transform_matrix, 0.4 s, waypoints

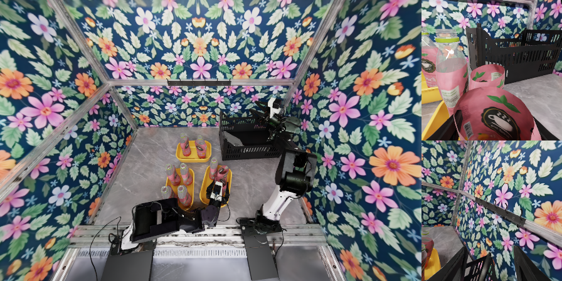R 467 -331 394, 64 73 25, 68 -69 27, 54. L 197 -129 130, 91 -40 -1, -40 -91 2, 63. Camera -56 -50 803, 63 -7 -78, -11 -99 0
right matrix: -0.364 0.675 0.642 0.467 0.005 -0.688 0.726 -0.331 0.931 0.267 0.247 0.394; gripper: 0.054
left matrix: 0.017 -0.404 0.914 0.197 0.015 -0.914 -0.405 -0.129 1.000 0.021 -0.010 0.130; gripper: 0.063

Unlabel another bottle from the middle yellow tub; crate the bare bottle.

right matrix: -0.341 0.689 0.640 0.466 0.024 -0.674 0.738 -0.322 0.940 0.267 0.214 0.387
left gripper: 0.079
